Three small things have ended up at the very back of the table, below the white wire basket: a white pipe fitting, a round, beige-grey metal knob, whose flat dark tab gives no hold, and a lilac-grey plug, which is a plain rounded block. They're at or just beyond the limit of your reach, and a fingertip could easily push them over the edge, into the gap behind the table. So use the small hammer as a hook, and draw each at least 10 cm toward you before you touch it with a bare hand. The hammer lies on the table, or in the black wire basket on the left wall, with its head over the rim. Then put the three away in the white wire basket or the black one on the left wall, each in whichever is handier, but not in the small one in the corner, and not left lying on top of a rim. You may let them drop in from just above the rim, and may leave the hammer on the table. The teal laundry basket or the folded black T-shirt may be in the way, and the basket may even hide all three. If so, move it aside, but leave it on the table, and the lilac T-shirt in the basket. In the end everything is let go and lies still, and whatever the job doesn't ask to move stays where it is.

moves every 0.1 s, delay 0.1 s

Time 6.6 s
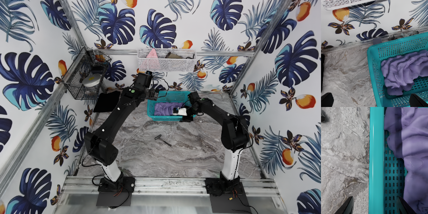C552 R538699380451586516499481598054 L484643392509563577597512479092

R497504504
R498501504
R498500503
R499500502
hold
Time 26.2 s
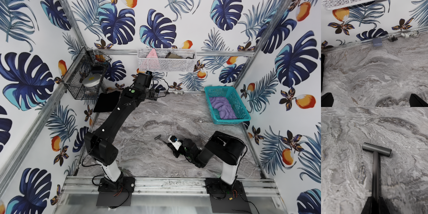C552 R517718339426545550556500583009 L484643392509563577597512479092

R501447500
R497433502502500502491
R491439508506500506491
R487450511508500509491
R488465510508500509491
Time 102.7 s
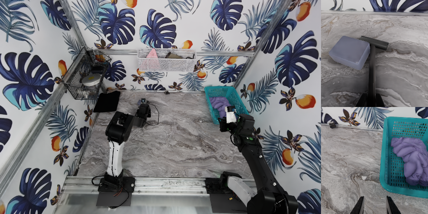C552 R598670362488550586599499514027 L472715413498554584600501502009

L534476526
L540480528502499500491
L540496523499499501491
L524520510494498502491
L520531509491497503491
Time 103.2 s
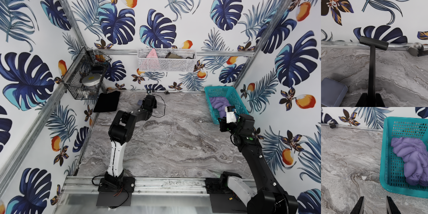C552 R598670362488550586599499514027 L485697424501543590600498500009

L522528512492496503491
L530517521495496502491
L526514514496497502491
L527515514496498502491
L525521518495497502491
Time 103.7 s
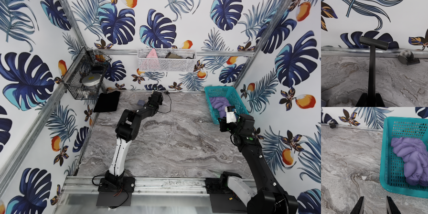C552 R598670362488550586599499514027 L495696431500543590600499500009

L526524524494497502491
L520527516493497503491
L517531512492498503491
L513533511492497503491
L512533513493497503491
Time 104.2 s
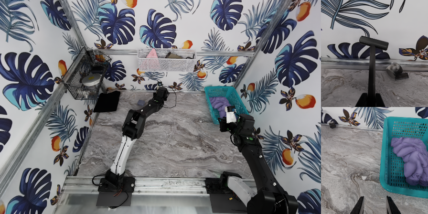C552 R598670362488550586599499514027 L503694441500542591600499501009

L510535510493498503491
L509535506492498503491
L509533504493498503491
L509531503493498502491
L508531502493498502491
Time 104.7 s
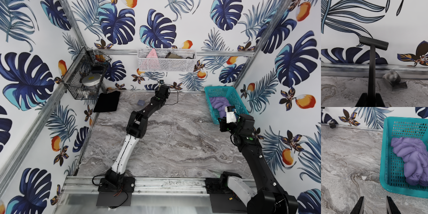C552 R598670362488550586599499514027 L506695447499542591600499502009

L508531502493498502491
L508532502494499502491
L507534498493499502491
L505534496493499503491
L505533495493499503491
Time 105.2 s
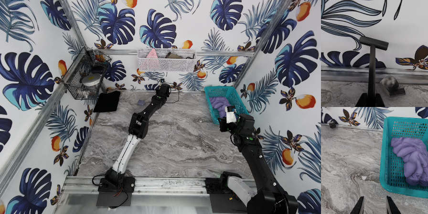C552 R598670362488550586599499514027 L507695449499542591600499502009

L505530495494499502491
L505529495495499502491
L505529495495499502491
L505526496495499502491
L503520497496499501491
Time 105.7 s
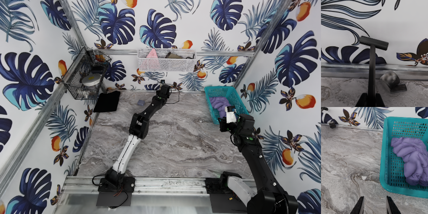C552 R598670362488550586599499514027 L508699449498545589600501502009

L500508498
L498497500
L497491502
L498492502
L498492502
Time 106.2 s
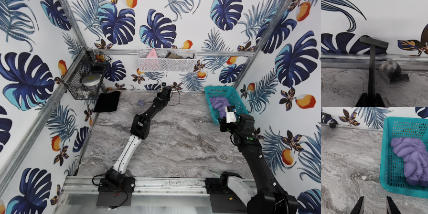C552 R598670362488550586599499514027 L509705447497549587600502502009

L499492502
L499492501
L500492501
L500493501
L500493501
L500493500
L501494500
L500494500
L500491501
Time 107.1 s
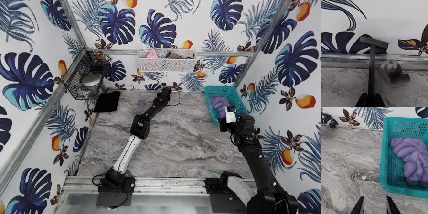C552 R598670362488550586599499514027 L509705447497549587600502502009

L501491501
L501492500
L501494500
L500495500
hold
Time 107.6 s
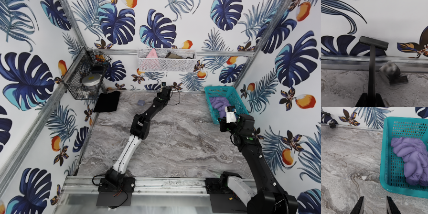C552 R598670362488550586599499514027 L509703448497547588600501502009

L500503500
L500505500
L500505500
L500514501
L500522502
L501529503
L501536502
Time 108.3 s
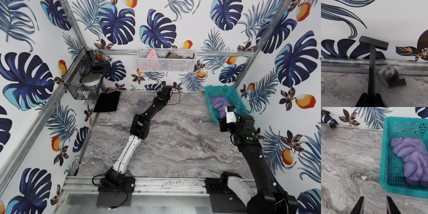C552 R598670362488550586599499514027 L509701448498546589600500502009

L500542502497500501491
L500545501496500501491
L500549500494500502491
L500549499494500502491
L500546500495500501491
